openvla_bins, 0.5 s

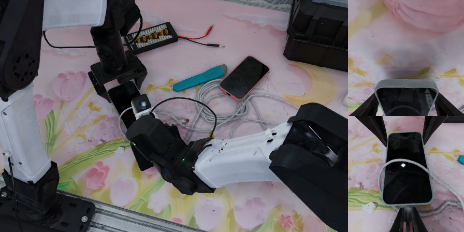R -60 43 770, -34 -25 91, 89 -39 22, 9. L -125 -61 834, 8 60 80, 88 -42 23, 74. Camera 720, -1 -52 -85

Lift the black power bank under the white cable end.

127 128 128 126 127 127 0 128 129 127 128 127 128 92
